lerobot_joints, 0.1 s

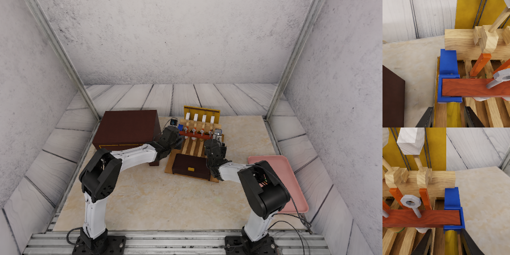R joints 26 98 45 27 32 16, 442 -195 128, 91 -16 -38, -18 -98 -1, 35. L joints -37 117 81 -1 -20 -16, 481 16 121, 80 -17 -57, -20 -98 1, 35. Camera -129 -73 881, 67 1 -74, 0 -100 -1
{"right_j1.pos": 25.7, "right_j2.pos": 97.7, "right_j3.pos": 45.2, "right_j4.pos": 26.9, "right_j5.pos": 32.3, "right_j6.pos": 15.6, "right_grip.pos": 38, "left_j1.pos": -37.0, "left_j2.pos": 117.3, "left_j3.pos": 80.7, "left_j4.pos": -0.6, "left_j5.pos": -20.2, "left_j6.pos": -16.1, "left_grip.pos": 38}

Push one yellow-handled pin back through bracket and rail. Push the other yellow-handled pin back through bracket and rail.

{"right_j1.pos": 27.8, "right_j2.pos": 92.7, "right_j3.pos": 43.1, "right_j4.pos": 22.7, "right_j5.pos": 35.3, "right_j6.pos": 17.3, "right_grip.pos": 39, "left_j1.pos": -38.4, "left_j2.pos": 111.2, "left_j3.pos": 76.7, "left_j4.pos": -2.5, "left_j5.pos": -21.0, "left_j6.pos": -16.7, "left_grip.pos": 39}
